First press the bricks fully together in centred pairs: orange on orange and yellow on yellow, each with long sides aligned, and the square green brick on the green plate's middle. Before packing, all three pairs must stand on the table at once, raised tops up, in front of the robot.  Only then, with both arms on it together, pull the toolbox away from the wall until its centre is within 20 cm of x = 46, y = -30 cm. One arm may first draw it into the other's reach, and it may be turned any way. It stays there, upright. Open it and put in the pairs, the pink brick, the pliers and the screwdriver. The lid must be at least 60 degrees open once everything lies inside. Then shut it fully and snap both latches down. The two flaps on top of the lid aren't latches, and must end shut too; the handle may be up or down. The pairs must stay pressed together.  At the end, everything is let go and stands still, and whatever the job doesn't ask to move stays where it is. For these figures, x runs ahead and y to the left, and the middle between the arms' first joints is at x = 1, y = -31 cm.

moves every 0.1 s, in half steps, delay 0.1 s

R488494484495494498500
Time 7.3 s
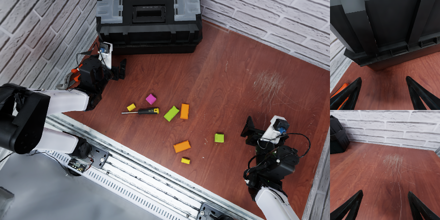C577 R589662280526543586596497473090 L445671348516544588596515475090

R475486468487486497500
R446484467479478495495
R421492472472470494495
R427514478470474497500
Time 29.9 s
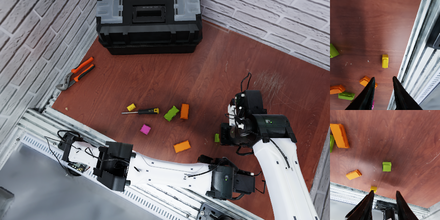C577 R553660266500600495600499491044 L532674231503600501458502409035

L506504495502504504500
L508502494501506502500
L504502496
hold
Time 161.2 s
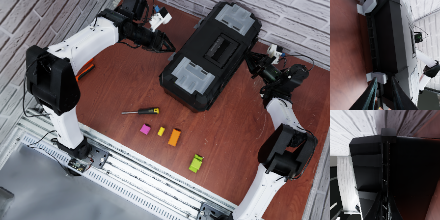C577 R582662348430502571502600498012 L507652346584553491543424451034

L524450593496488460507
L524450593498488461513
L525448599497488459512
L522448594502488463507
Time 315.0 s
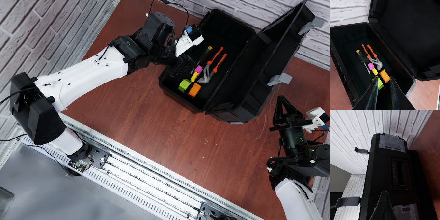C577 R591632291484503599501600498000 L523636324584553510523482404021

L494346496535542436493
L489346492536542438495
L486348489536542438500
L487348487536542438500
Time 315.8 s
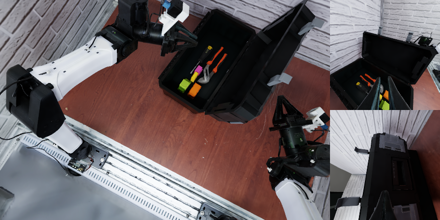C577 R591632291484503599501600498000 L523616329599512489490495401014

L508422476517512480500
L505424478516510483500
L505430478515508486500
L504436480513506487500
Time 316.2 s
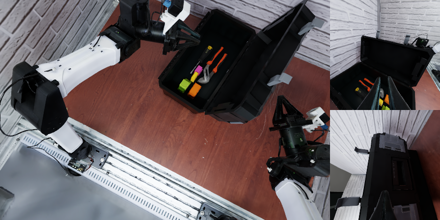C577 R591632291484503599501600498000 L524613328599509487487498401014

L502446481513504489500
L497458486507502492500
L496468491506500495500
L495472494
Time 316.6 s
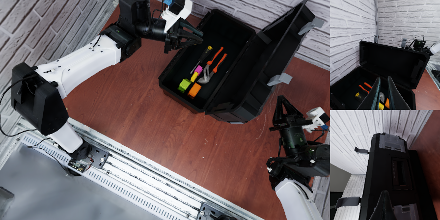C577 R591632291484503599501600498000 L525609326599506485485502401014

L496482496
L497494499
L500504500
L501508502
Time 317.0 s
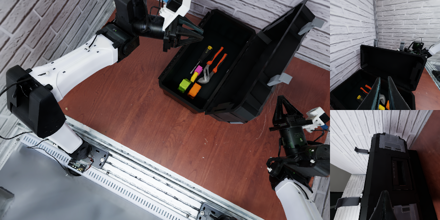C577 R591632291484503599501600498000 L524605325599504485485505401014

L501508502
L501508502
L501508502
L501508502
L501508502
L501508502
L501508502
L501508502
L501508502
L501508502
L501508502
R490496512500498500500 L501508502
R481492525500496500500 L501508502
R469484540500494500500 L501508502
R460480554500492500500 L501506502
R464482549 L501506502
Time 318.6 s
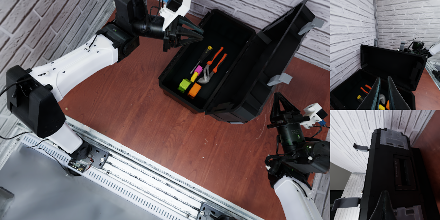C577 R586629296480501598501600499000 L524605326599504485485504401014

R470488539 L501506502
R473486536495504503500 L501506502
R461476539 L501504502
R443464546 L500504500
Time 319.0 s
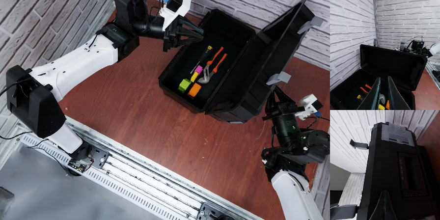C577 R583627301482503598500600497000 L524605326599504485485504401014

R432458547 L501504502
R427462547 L501504502
R427470547
R428478549
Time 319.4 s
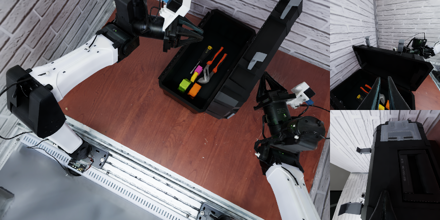C577 R573621308481502598501600498000 L524606326599504485485504401014

R431486550
R440500550
R447510546
R461512539496504500500
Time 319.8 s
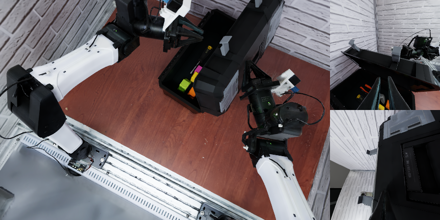C577 R560618315478501597501600499000 L524606326599505485485504401014

R472510534496506500500
R489506523497506499500
R499502516499506498500
R514500493499504498514 L489504505
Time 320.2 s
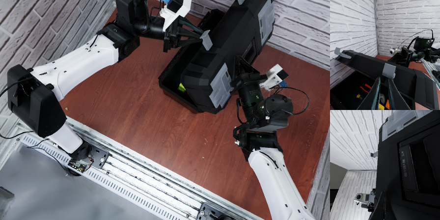C577 R557619318478503598501600497000 L524607326599505485485503401014

R524500477499504498509 L479514512
R539500452499502498516 L462530523
R549496429499502498508 L451538531
R540486438502500499506 L456528528
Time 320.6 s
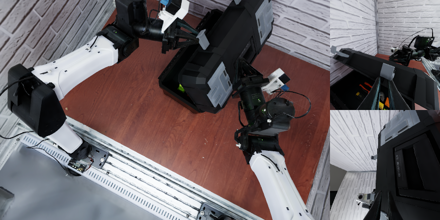C577 R562621313481505598500600495018 L521611328599506486486501401014

R532480439504498498513 L455534527504504496500
R526488440501494497513 L454536525506506495500
R526500440499494498507 L457532521508506494500
R532498438499496498512 L455542522508506494500
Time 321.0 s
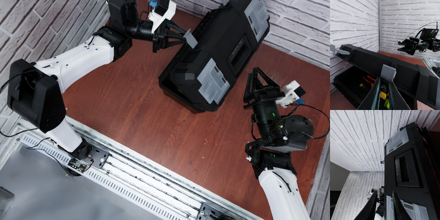C577 R568618304482503598500600497030 L514619334599507487487499401014

R530498434499494498512 L455546522510506493500
R524500441499494498507 L461538517510508493500
R522500445499494498508 L461544517510508493500
R517500449497494499508 L462548514510508493500
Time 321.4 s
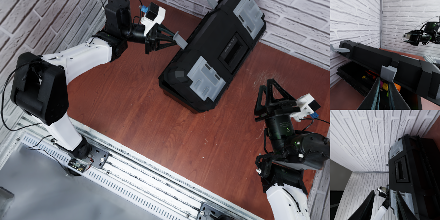C577 R574617295483502598501600498045 L508629338599506486487498401014

R510504462497494499500 L471534510513506494500
R501504475497494499500 L472536507511506495500
R494508487497494499500 L476536505513506494500
R494510492 L476540505512506492500
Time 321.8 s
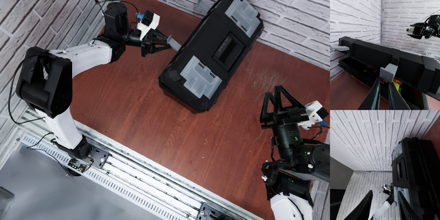C577 R576616291481502598501600498049 L504638340599507487487498401014

R496510493 L476546505510506493500
R498508492 L479542504510506493500
R499506494 L485532501512508492500
R500500496 L487524497513508491500
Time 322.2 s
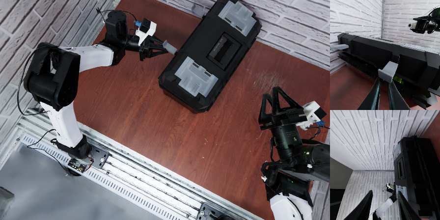C577 R576618291480503598500600497049 L502649342599507487488497401014

L489522496514508493500
L487520497513508494500
L487518500513508494500
L471510510510508493500
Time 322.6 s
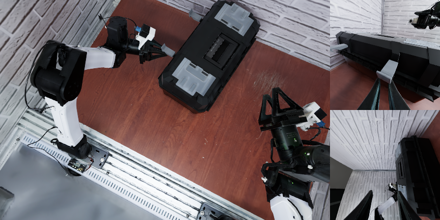C577 R576618290480503598501600497049 L501656343599507487487498401014

L455502522510506493500
L447476528513506500500
L447462533513506509500
L464450518508506521500
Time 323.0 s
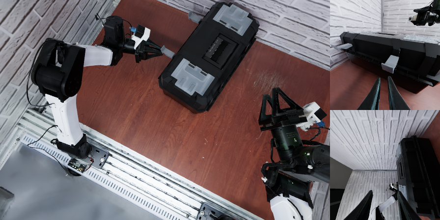C577 R576618290480503598501600497049 L495657348599508487487503401014

L477444494503506525500
L484444477500506527500
L485452474500504527500
L487466473496502520500
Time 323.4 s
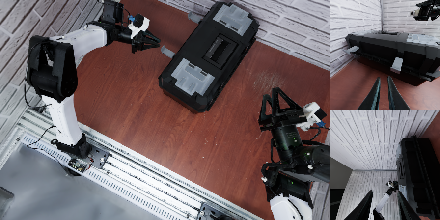C577 R576618290480503598501600497049 L493650351597520485484506402014

L488472475495502518500
L488468481498500514500
L492456488502500513500
L494450492504500512500
